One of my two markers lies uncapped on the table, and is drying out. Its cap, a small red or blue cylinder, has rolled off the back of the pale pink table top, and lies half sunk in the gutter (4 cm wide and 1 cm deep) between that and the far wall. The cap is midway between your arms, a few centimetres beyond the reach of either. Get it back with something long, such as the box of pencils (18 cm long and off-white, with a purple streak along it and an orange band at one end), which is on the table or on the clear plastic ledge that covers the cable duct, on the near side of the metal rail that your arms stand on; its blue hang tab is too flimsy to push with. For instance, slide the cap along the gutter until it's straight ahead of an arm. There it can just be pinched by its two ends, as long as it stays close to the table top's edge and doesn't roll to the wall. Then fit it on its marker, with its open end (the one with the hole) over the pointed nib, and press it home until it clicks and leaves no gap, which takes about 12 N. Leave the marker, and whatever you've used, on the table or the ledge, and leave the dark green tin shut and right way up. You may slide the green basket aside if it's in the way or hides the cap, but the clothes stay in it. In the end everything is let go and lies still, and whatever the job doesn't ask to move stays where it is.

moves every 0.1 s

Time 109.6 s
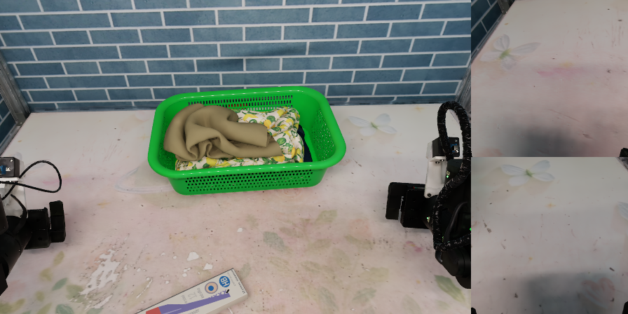C542 R575629365512546588599497488094 L401625356475542587597515521094

R498503497497501500490 L504503498497502500460
R496506495495501500490 L507507496494503500460
R492506491492503500494 L517506495491507499472
R488502489491504501500 L526502495489511499493
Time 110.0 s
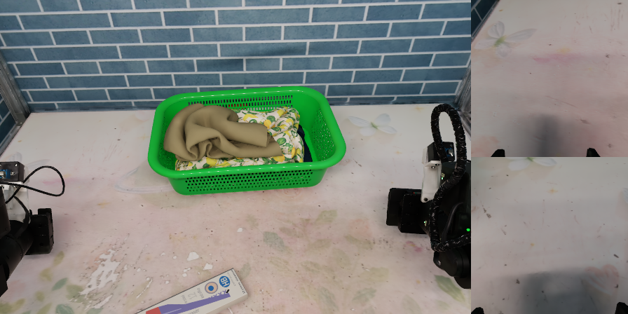C542 R574632363512551585599496488084 L402628354475547585597516519052

R485496489491507501500 L536495497488517499500
R486494489490509501500 L542493499487520500500
R486493489490511500500 L546494497486522501500
R487495487489512500500 L548497495484523501500
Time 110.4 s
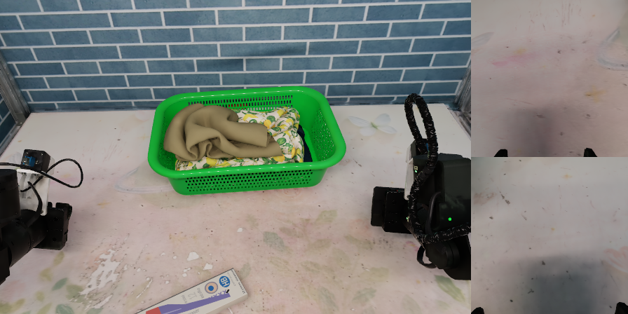C542 R566630360514559579599496486084 L415625354492557582599517498049

R488496485488513500500 L548497494484523502500
R488496484488514501500 L548495494484523503500
R488495484489515501500 L548493493485524504500
R488494483489515501500 L548493492485524505500
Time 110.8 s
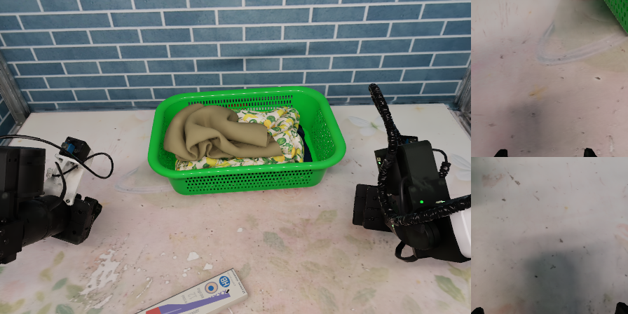C542 R559630357518567572598495480084 L428623354506566575596518477049

R488494482489515501500 L547495491485524506500
R488495482488515501500 L546498491484524507500
R487497480487515501500 L542500492484524508500
R486500479486515500500 L539499493484524509500
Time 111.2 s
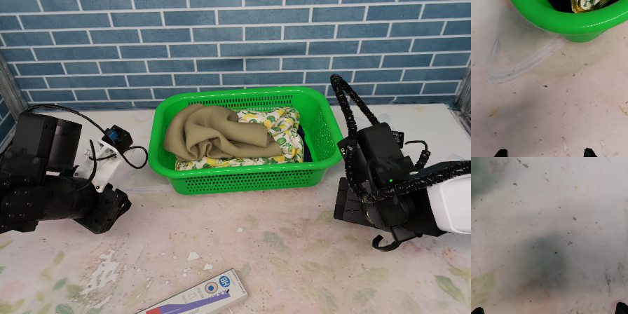C542 R551627353522576561595496470084 L444620353518576562585520451049

R484500477486516501500 L533498497485524509500
R483500476486516501500 L530497499486524510500
R480499475486517502500 L526498501486525511500
R479498475485518502500 L525498501486526512500
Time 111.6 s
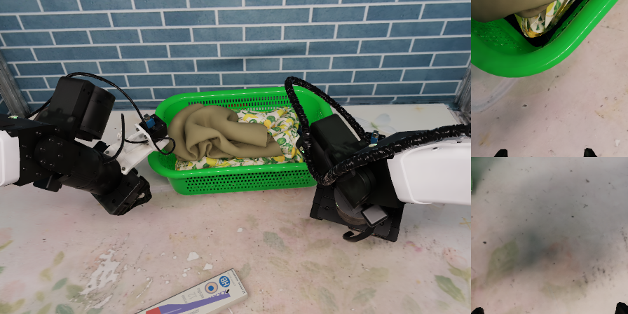C542 R542626349525584548591496460084 L453617357522584549570521432049

R476499474484518504500 L523497501487526512500
R473499473484518506500 L522497500488526513500
R471501471483518507500 L522497499488526513500
R469501470483518508500 L522498499489527514500
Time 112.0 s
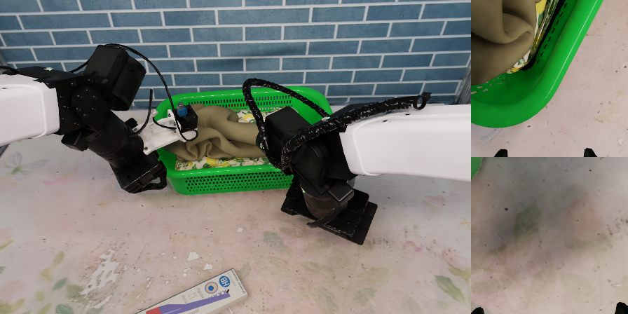C542 R530626345523591534585499447084 L460614362521590538549523416049

R467502470483518509500 L521498500490527515500
R467502470483518509500 L520498500491526515500
R466501470483517510500 L518498501492524515500
R465501471483517510500 L515498502494522515500
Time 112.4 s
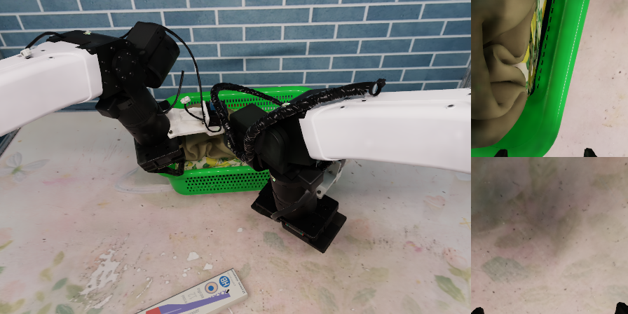C542 R517626340514597519576502435084 L468611367518594530525525406049

R465502471484516511500 L510500501496518512500
R464502471484516511500 L507501500497514510500
R463503471484516512500 L502503496497509507500
R462502472485516512500 L500503495497505505500
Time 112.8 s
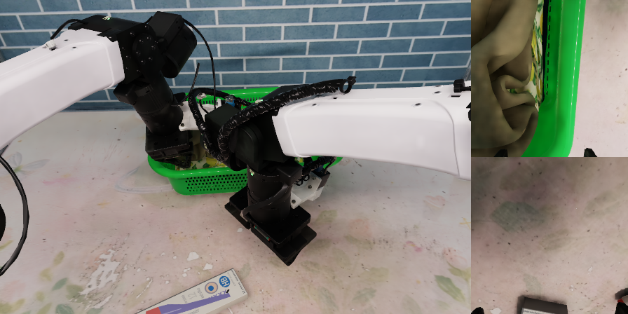C542 R504626334501600506566504425084 L470610369515595528512527404049

R474502478488512508500 L499504493497503503500
R476502480489510508500 L500504494497502502500
R476502483490510508500 L501504495497502502500
R475501485491509508500 L501503495497502502500
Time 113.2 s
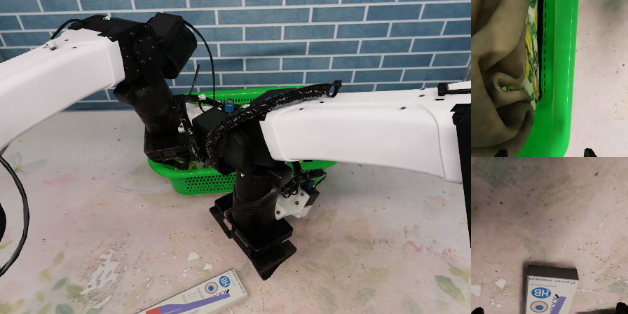C542 R496627329491600498558503419084 L470610368514595527510526404049

R480501488493507505500 L501503496498502501500
R483500489494506504500 L501503497
R486501490495506504500 L500502498
R487501489495505503500 L500502498
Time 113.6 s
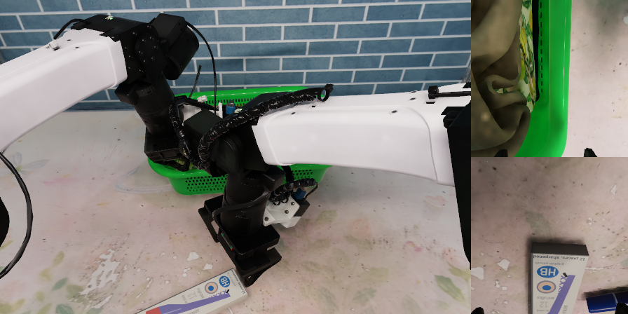C542 R492627327485599495554504416084 L470611368513596526508525404049

R489502489495504502500 L500502498
R491503489495504501500 L500502498
R494503490495503500500 L500502498
R495504490495503500500
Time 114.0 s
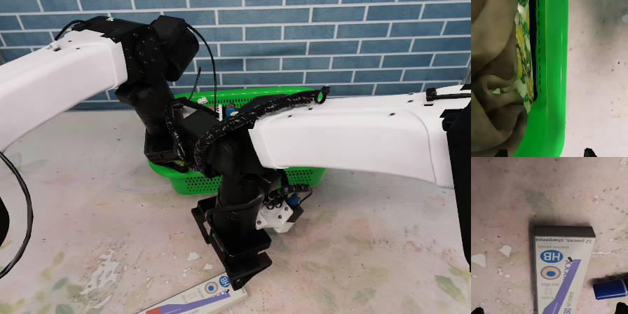C542 R488627326480598494550505414084 L470611367513596525508524403049

R496505488494503500500
R497505489494503499500 L501498500
R500506489495502498500 L501498501
R502507490495501497500 L501498501
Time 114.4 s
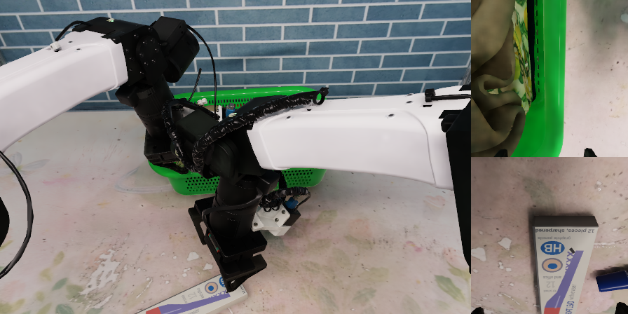C542 R486626325477597492548505412084 L470612367513596525508524403049

R503506491496500496500 L501498501
R504507491496500496500 L501498500
R505506492496500496500 L501498501
R505505493497500496500 L501498501
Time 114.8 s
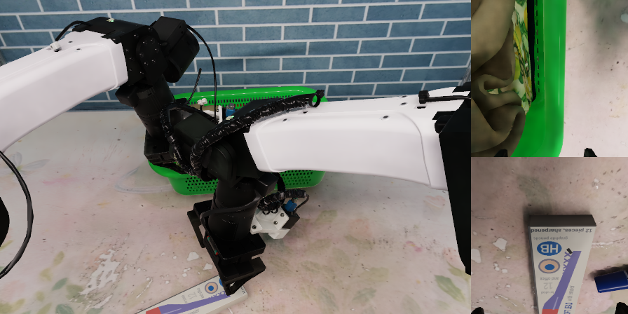C542 R486628324478597491548503412084 L470612367513596525508524403049

R505503495498500497500 L501498501
R503501496 L501498501
R502500498 L501498501
L501498501
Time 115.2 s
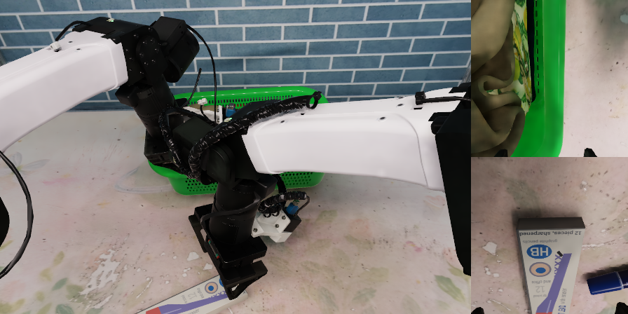C542 R486628323480597489548500412084 L470612367513596525508524403049

L501498501
L500498501
L500498501
R497503501501500501500 L502502503
R495507502501500502500 L504505505503500499500
R492516501 L506515507
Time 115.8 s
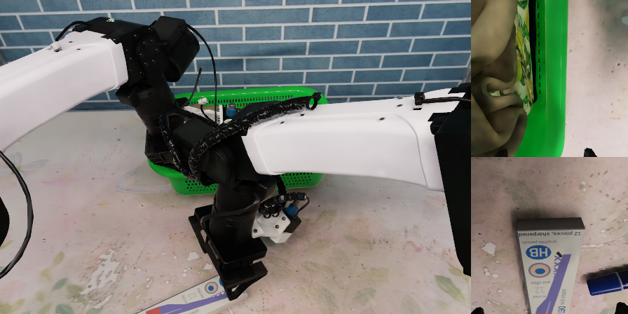C542 R486629323480597489548500412084 L471612368514596526508525404049

R490524501501500503500 L507526507
R490529500 L506531505
R490529499501501502500 L505532505500499500500
R490523501 L503527505
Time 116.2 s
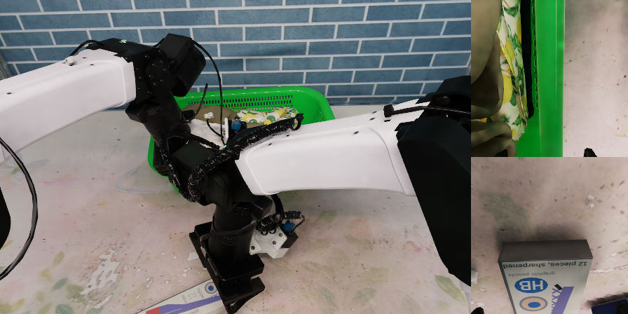C542 R486638321481597488548499412084 L472619368515595527507526404049

R491519502 L501524504498499501500
R493515503 L500520502
R495513503 L500518501
R496512502501500501500 L499517501498499501460
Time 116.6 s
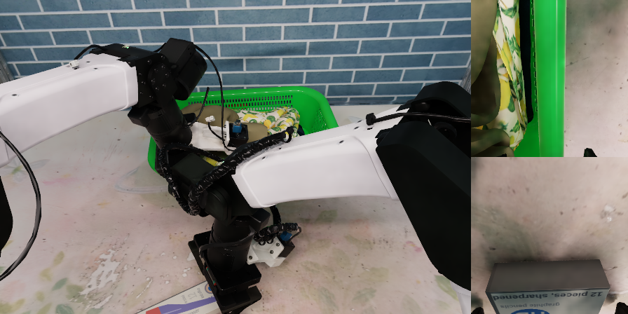C542 R485642321480597489547500412084 L472620369515595527507526404049

R497511502 L499517501498499501460
R497509501 L499516500498499501470
R498509501 L499515502499498501487
R498509501 L499514502499498501487
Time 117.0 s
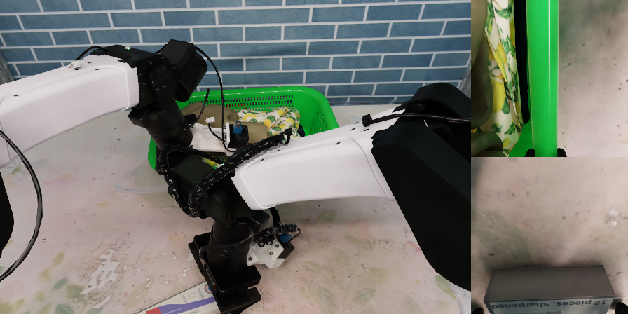C542 R485643321480597489547500412084 L473620369515595526507525404014

R498509500 L499514502499499501487
R498509500 L495514502
R499509500 L491514503
R499509500500500500460 L480514501
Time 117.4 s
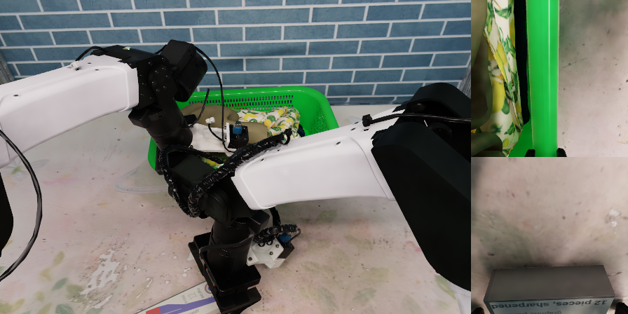C542 R484643321480597489547500412074 L473621368515595526507526404014

R499509500500500500460 L471513499500499501490
R499510500500500500467 L458514497
R500509500500499499482 L444514495498498504490
R503505498499500498483 L431514494497497507490
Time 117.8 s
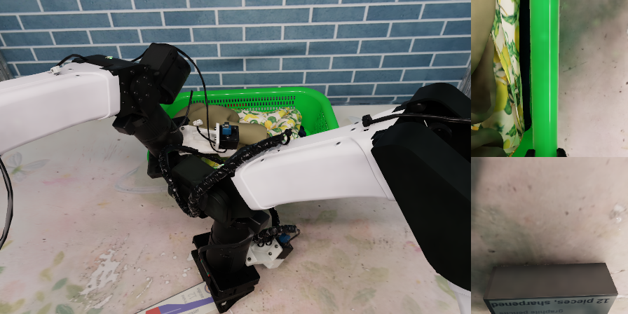C542 R484643321479597489547500412050 L471620368526592529505529404014

R504502497499500497483 L420514492496495511490
R504502497 L428514492495493513490
R505492497 L427515490494492514490
R506482496498500497490 L426515487494492514490
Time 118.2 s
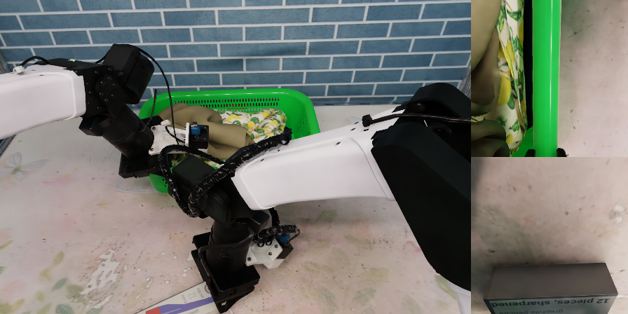C542 R484643321479597488547500412050 L460620369528591530504530405014

R508470497498499497490 L419515484493492514490
R507471498499499497490 L427515484493492514490
R504462503501498500490 L426515483492492514490
R508459511502495502490 L426515481492492514490
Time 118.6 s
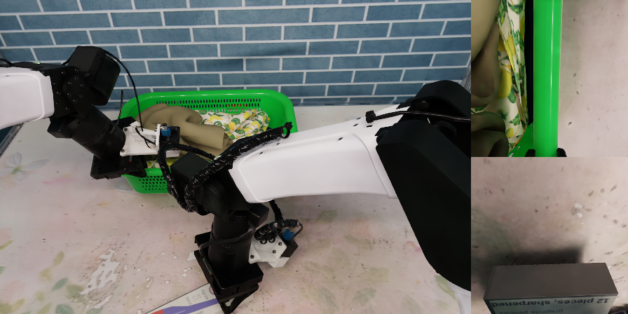C542 R486640319484598484548494412050 L449620369528591531504531405014

R512455519503492503490 L421515479492492514490
R510459517503492504490 L430515479491492514490
R517463523503490504490 L429515478491492514490
R523466525503486504490 L429515477491492513490
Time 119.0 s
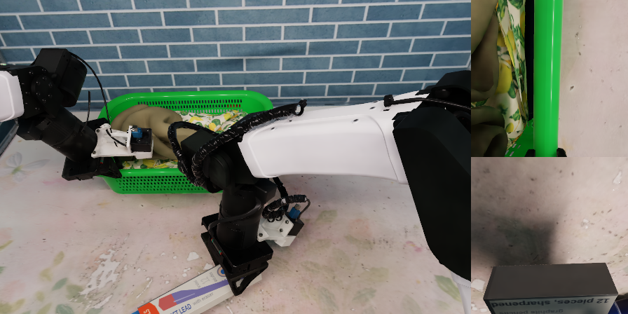C542 R490635324485598484552494415050 L438620369527591532504532405014

R528468530503482504490 L423516475490492513490
R521471524503486504490 L432515476490492513490
R521474523502484504490 L431516475490492513490
R523479522501482503490 L431516473490492513490
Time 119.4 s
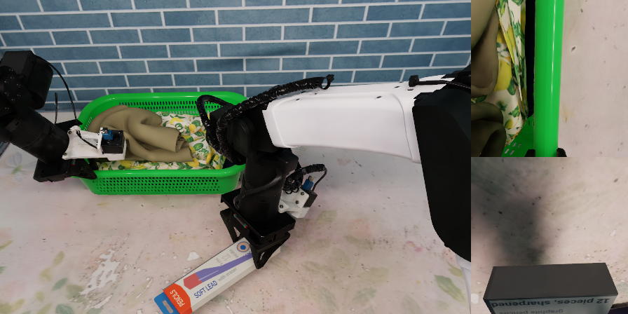C542 R498630333486598483563496422050 L426620368526591533504533406014

R528481528501480503490 L425516471489492512490
R523485522501485502490 L434516472489492512490
R525488521500484501490 L433516471489492512490
R525487521500482501490 L433516471488492512490
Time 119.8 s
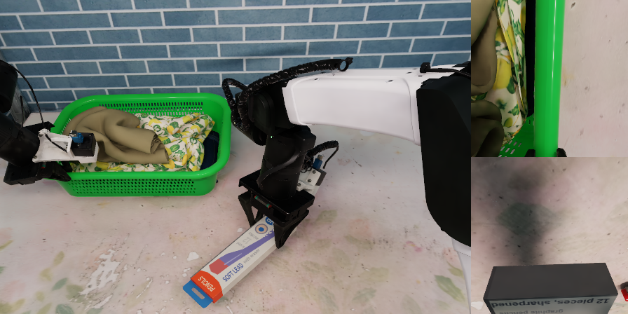C542 R505629340486597482571497430050 L415620367525591533504533406014

R528487527500480502490 L428516470488493511490
R534488532501480502490 L423516470488493511490
R537489531501479501490 L423516470488493511490
R536490530501478501490 L426515472488493510490
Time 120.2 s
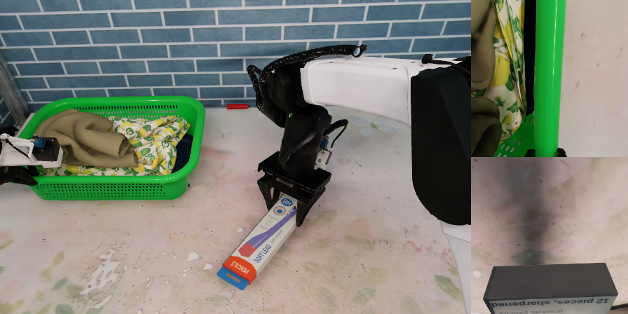C542 R515629351488597479583498444050 L399620365523591533504533406014

R534493529501478501490 L431515473489494510490
R534495529501478501490 L435515474489494509490
R535499529501478500490 L444515475489494509490
R534501529502479500490 L452515477489494509490
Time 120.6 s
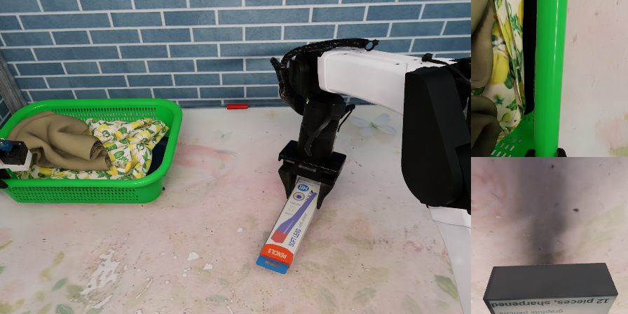C542 R524632362491597478591500459050 L387620363522592533504533406014

R529505525502481500490 L462515478489493508490
R524507521503484501490 L468515479489493508490
R516502514502488501490 L471515479489493508490
R510503510503491501490 L471515480490493508490
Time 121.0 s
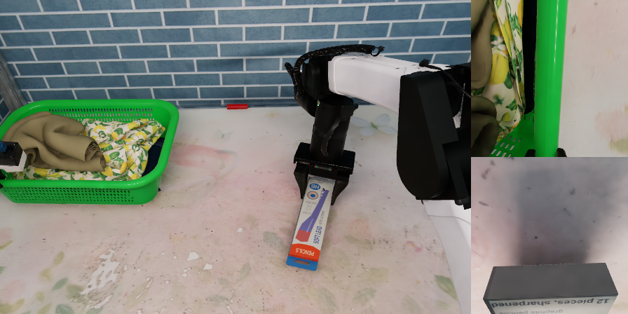C542 R531638367493597477596500471050 L386620363522592533503533406014

R505503510504494501490 L471515480490493508490
R504503509504496501490 L471515480490493508490
R505506505502498500490 L472515481490493508490
R505506502 L474515482490493508490
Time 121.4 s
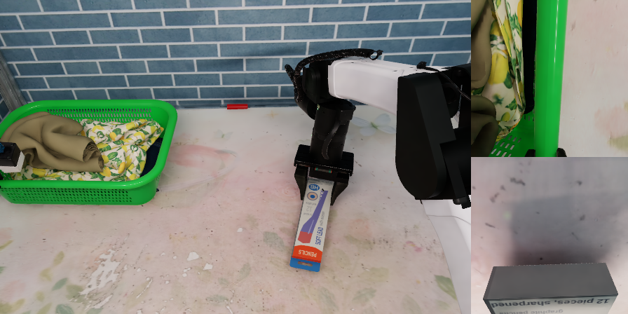C542 R531640368493598479597501474050 L385620363522592533503533406014

R505505502 L475515482490493508490
R504502502 L475515482490493507490
R504501502 L474515482490493507490
R504502501500499500490 L475515482490493508490
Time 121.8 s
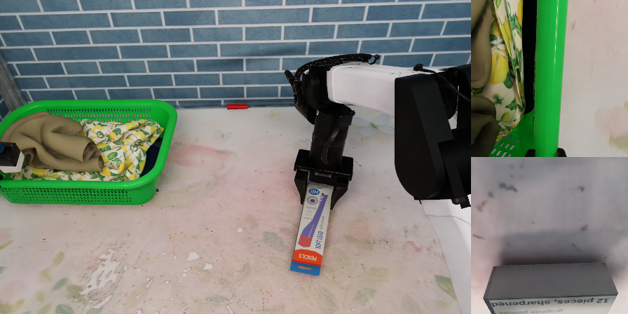C542 R531643368494597478597501475050 L385620363522592533503533406014

R505502502 L475515482490493507490
R504501503 L475515482490493507490
R504503502 L475515482490493507490
R504502502 L475515482490493507490
R504502502 L476515482490493507490
R504503502 L476515482490493507490
R504502502 L476515482490493507490
R504502502 L476515482490493507490
R504502502 L476515482490493507490
R504502502 L476515482490493507490
R504502502 L476515482490493507490
R504502502 L476515482490493507490
R503502502 L476515482490493507490
R503502502 L476515482490493507490
R503502502 L476515482490493507490
R504502502 L476515482490493507490
R500500500500500500490 L500500500500500500490
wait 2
R502500501 L498501498
R502500501 L498501498499499500529
R502499501 L498501498499499500529
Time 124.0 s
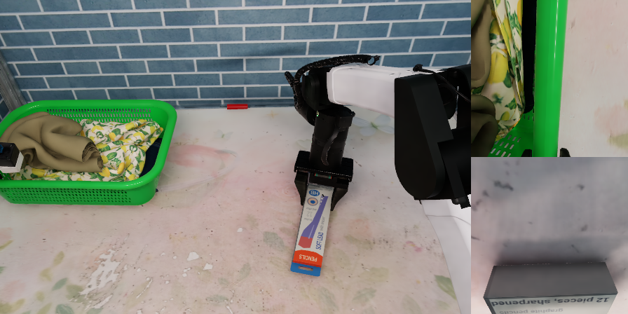C542 R531643368494597478597500475050 L384621362521592532503532405030

R501499500500500500534 L499501498499500500523
R500499500500500500534 L503497499
R501499499500500499524 L506495500
R505500497 L505495501
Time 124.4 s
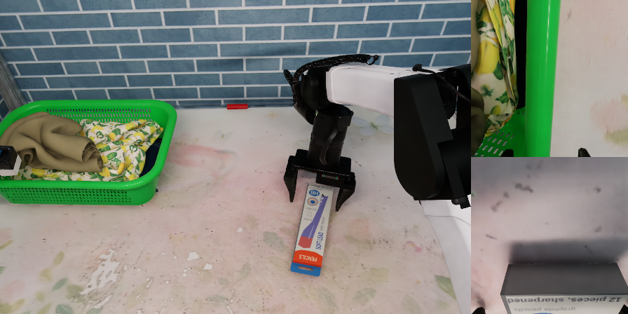C542 R530643368492598480597503475082 L383622362520593531504531405041

R505500497 L505495501
R505500497 L503495501
R505498498 L503492497500500499500
R504496499500500498500 L503488494
R502493500504500498500 L502480490499501498500
R501490502508500498500 L501471487
R498488500515500497500 L508467486500502497510
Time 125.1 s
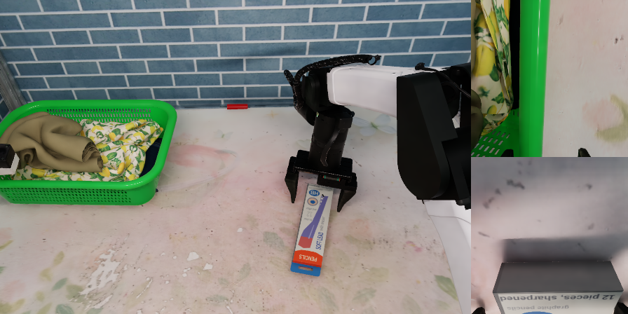C542 R531643368494598482597502475082 L383619360522593529504529404043

R495486499521501497500 L513468484500502496510
R490484497525502497500 L526478481498504492506
R485481499529502498500 L535487481497505490500
R483480501532502498500 L543493479496506488500
